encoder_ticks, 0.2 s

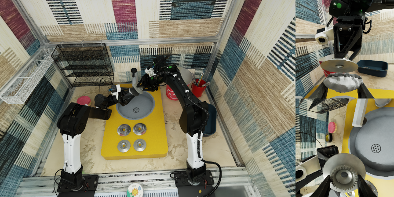R joints 19 117 123 -61 -39 29, 438 -45 263, 21 73 -65, 12 -68 -73, 42. L joints -19 124 66 87 56 -14, 424 9 237, 20 -94 26, -96 -24 -16, 45. Camera -147 -75 853, 64 -1 -77, -4 -100 -2
2266,3381,3445,1355,1608,2377,42,1829,3460,2799,3039,2684,1887,45

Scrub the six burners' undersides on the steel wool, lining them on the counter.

2310,3399,3450,1391,1630,2419,28,1829,3460,2799,3039,2684,1887,41
